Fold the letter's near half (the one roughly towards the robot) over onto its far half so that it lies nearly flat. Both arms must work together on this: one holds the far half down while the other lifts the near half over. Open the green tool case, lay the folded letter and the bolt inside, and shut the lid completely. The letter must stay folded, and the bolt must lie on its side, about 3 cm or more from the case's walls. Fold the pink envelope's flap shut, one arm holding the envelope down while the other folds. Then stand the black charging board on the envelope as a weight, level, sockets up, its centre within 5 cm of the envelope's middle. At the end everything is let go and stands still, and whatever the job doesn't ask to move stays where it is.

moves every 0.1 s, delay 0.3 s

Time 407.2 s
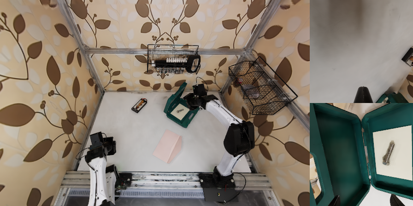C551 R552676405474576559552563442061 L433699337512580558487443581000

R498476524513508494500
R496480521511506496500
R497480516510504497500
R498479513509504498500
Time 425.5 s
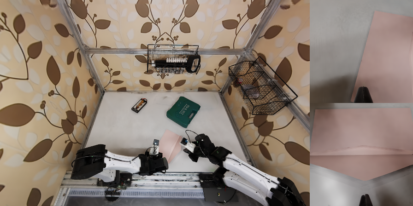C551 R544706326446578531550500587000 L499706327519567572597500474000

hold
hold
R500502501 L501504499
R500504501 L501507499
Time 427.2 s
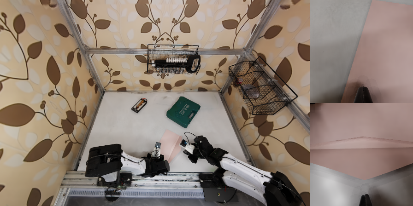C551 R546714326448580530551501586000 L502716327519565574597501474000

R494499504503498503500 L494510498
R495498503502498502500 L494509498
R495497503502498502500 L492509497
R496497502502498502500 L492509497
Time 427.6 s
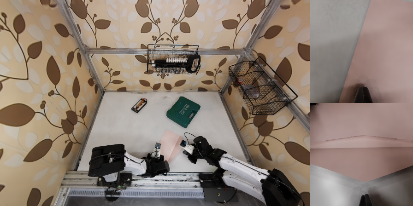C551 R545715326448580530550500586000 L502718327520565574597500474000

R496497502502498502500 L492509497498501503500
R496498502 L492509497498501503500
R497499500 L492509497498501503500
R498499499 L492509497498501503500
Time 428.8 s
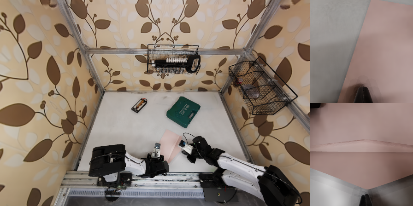C551 R543717326446579529547501588000 L503718327521563575597498474000

R478476522503504502500 L493508497497501504500
R478480521502504501500 L494508496497501504500
R478486520501505500500 L494508496497501504500
R478495519500505499500 L494508496497501504500
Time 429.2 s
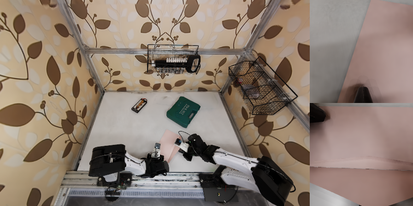C551 R536714329445579527546501589000 L503718327521563575597498474000

R478500519501505499500 L493508497497501504500
R484499517502505500500 L494508496497501504500
R486500516503504501500 L494508496497501504500
R487500515503504502500 L494508496497501504500
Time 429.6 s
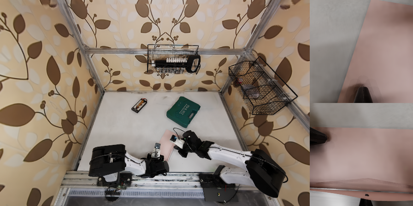C551 R530712333445579527546501589000 L503718327521563575597498474000

R487502515503504502500 L493508497497501504500
R489500514503504501500 L493508497497501504500
R490498513503504502500 L494508496497501504500
R491498512503504502500 L494508496497501504500
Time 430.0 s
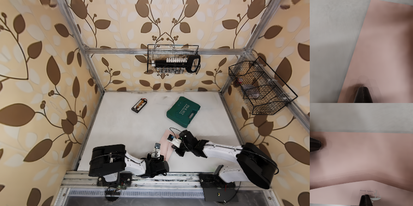C551 R526715335446580527546501589000 L503718327521563575597498474000

R492500511503504501500 L494508496497501504500
R493501510502503501500 L493508497497501504500
R495502509502503501500 L494508496497501504500
R496502509502503501500 L494508496497501504500
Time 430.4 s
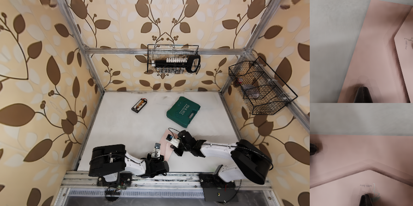C551 R525717336446579528546501589000 L503718327522563575597498474000

R498501507501503500500 L494508496497501504500
R499501506501503499500 L494508497497501504500
R500501505500503499500 L494508497497501504500
R500501505500503499500 L494508496497501504500
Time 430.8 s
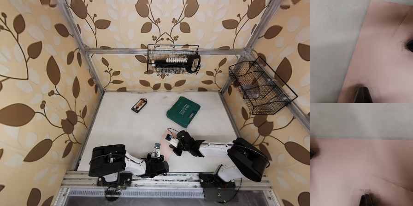C551 R523717337444578529546500589000 L503718327522563575597498474000

R501501504500503499500 L494507496497501504500
R501501504500503499500 L494507496497501504500
R501501504500503499500 L494508497497501504500
R501501503 L494508497497501504500
R501501503 L494508497497501504500
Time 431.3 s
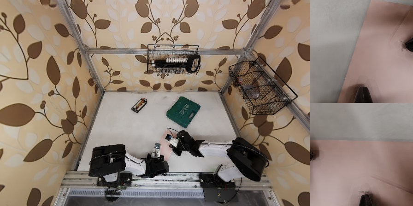C551 R523717337444578529547500589000 L503718327522563575597498474000

R501501502 L494508496497501504500
L494507496497501504500
L494507496497501504500
L494507497497501504500
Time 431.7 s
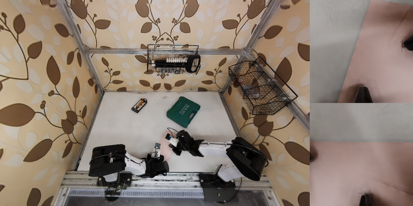C551 R523717338444578530548501588000 L503718327522563575597498474000

L494507497497501504500
R502496499 L494503496497501504500
R502491499 L494498494498501504500
R506479497500501499500 L492487494497501504500
R509468496 L491476496497501504500
R519463496501505502500 L491469509497501502500
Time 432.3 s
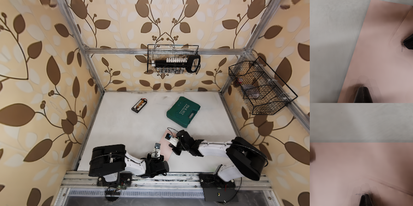C551 R523717339445578530549500587000 L502718327521563575597498474000

R529467496500509502500 L495464522498501499500
R529481494498509501500 L500469524499501497500
R537493492496512499500 L501473530499503498540
R543503489495513498500 L503476534499506497540
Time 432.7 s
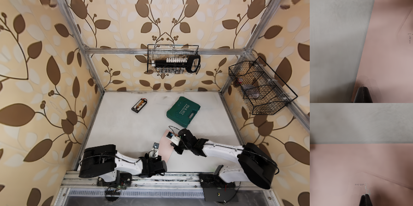C551 R526709338446577534551498586000 L497715326518568571596504472000

R549503489496516498500 L502474542499506496540
R550499491497516500500 L505471546500507495540
R548498491497516500500 L509469547500509494540
R548500491497516500500 L511467549501510493529
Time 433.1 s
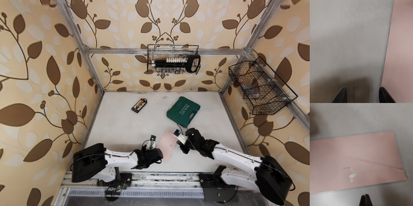C551 R537704338451577541562498578000 L491713335513573567596507473042

R547502489496515499500 L510468551502510493512
R547503488496515499500 L509472551502511494505
R547503488496515500500 L507474551502510495500
R543504486496513500500 L506473553503510495500
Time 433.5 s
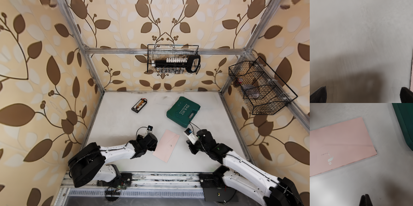C551 R552701338459576550576498564000 L485710348513578561595506471091

R540504486496511500500 L505472554504510495500
R535504485496509501500 L503474554503509496500
R525503487497505501500 L500475553503509497500
R514503489497501502500 L499476553503509498500
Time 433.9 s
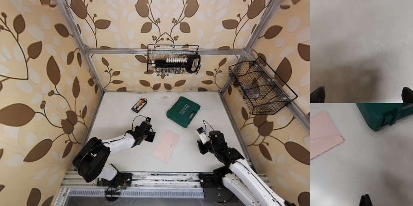C551 R569699338473576559590498545000 L482709361517582555594504466093

R506501491499498502500 L497477553503508498500
R500498494500496503500 L496478553502508498500
R496496496502495503500 L495479553502508499500
R492496498502494503500 L493479553502508499500
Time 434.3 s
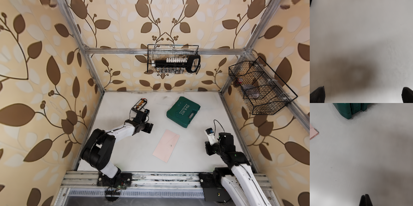C551 R580699336482579559595498532000 L479707375519584551592503461093

R492495499503494502500 L493481552502508499500
R493495500503495502500 L492482552502507499500
R493495500503495502500 L491483551502507500500
R494495500502496502500 L490485551501507500500
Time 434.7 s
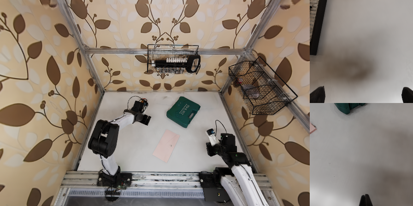C551 R581700335482580558595498532000 L475706390521586546590501456093

R496497500502497502500 L489485551501507500500
R498498500 L489487550501506500500
R499498501 L493487534502505500500
L494488530501505500500
